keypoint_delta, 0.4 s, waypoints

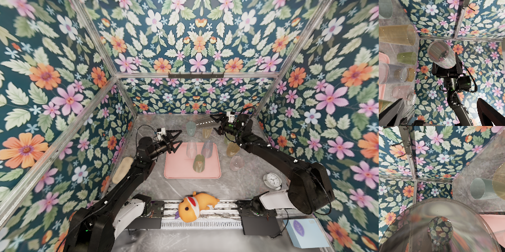R 141 522 463, -72 20 66, 24 97 -3, 79. L -54 527 348, 81 6 59, 3 -100 5, 92. Camera 803, 0 78 63, 100 0 0

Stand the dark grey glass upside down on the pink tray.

R460519443514471496469448498 L498492496499484491506494500
